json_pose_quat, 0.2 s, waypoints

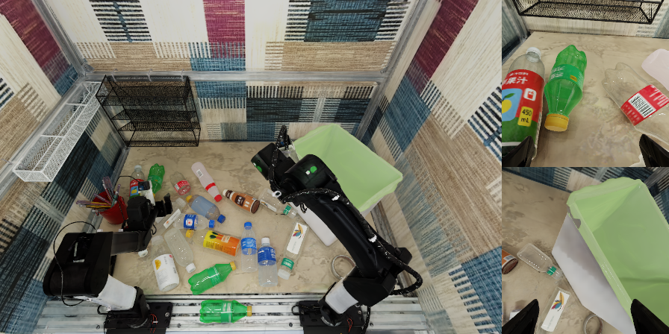R 297 -189 349, 66 -33 -68, -2 -91 42, 85. L 392 321 76, 89 8 -44, 10 -99 2, 93. Camera -107 -49 914, 61 -1 -79, -1 -100 0
{"right": {"position": [0.297, -0.189, 0.349], "rotation": [0.205, 0.913, 0.067, 0.346], "gripper": 0.085}, "left": {"position": [0.392, 0.321, 0.076], "rotation": [0.016, -0.848, -0.049, -0.527], "gripper": 0.093}}

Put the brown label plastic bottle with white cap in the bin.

{"right": {"position": [0.318, -0.127, 0.300], "rotation": [0.194, 0.919, 0.235, 0.251], "gripper": 0.093}}
